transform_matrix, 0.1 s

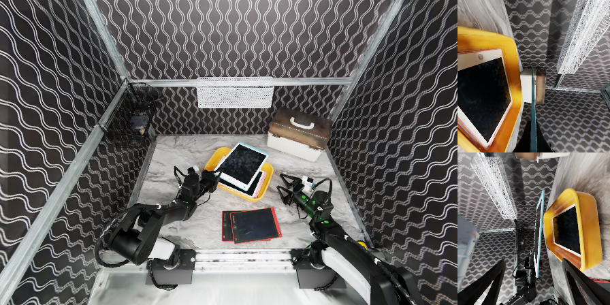R 271 -171 188, 80 59 -10, -10 -3 -99, 87. L 338 104 173, 76 -63 -15, 14 -7 99, 5. Camera -133 59 897, 63 0 -77, 0 -100 -1
right matrix: 0.589 -0.099 0.802 0.271 -0.808 -0.029 0.589 -0.171 -0.035 -0.995 -0.097 0.188; gripper: 0.087
left matrix: 0.636 0.135 0.760 0.338 0.771 -0.074 -0.632 0.104 -0.029 0.988 -0.152 0.173; gripper: 0.005

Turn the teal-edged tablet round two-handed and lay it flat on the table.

right matrix: 0.751 0.029 0.660 0.258 -0.660 -0.027 0.751 -0.183 0.039 -0.999 -0.001 0.193; gripper: 0.088
left matrix: 0.843 0.052 0.536 0.332 0.538 -0.054 -0.841 0.100 -0.015 0.997 -0.074 0.186; gripper: 0.000
